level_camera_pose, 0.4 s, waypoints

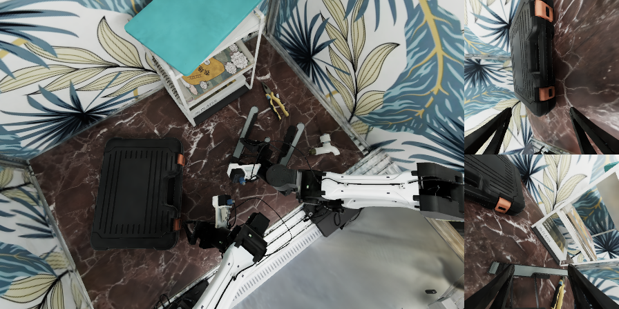R 39 650 179, -70 35 62, 22 -73 65, 82. L -92 688 -39, -74 58 33, 61 79 -4, 84. Camera 814, 2 97 25, 100 -2 0
R510663295430535562522427565082 L477672240426558533561579496084

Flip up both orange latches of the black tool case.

R500662293412526540497413550087 L470683238415536537539592499093
